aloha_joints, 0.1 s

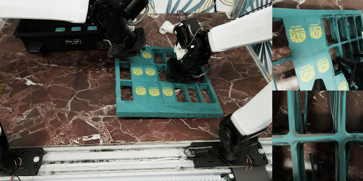R joints 20 82 37 -21 -2 19, 273 -199 32, 34 16 -93, 4 -99 -16, 49. L joints -55 105 83 -35 -5 -47, 285 -65 139, 37 -39 -85, -16 -92 35, 0. Camera -201 -38 563, 62 -3 -78, -4 -100 1
[-0.954, 1.829, 1.441, -0.611, -0.090, -0.827, 0.00, 0.350, 1.432, 0.639, -0.367, -0.028, 0.340, 0.54]

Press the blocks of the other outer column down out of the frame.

[-0.965, 1.873, 1.462, -0.593, -0.104, -0.848, 0.00, 0.324, 1.400, 0.617, -0.352, -0.116, 0.406, 0.08]
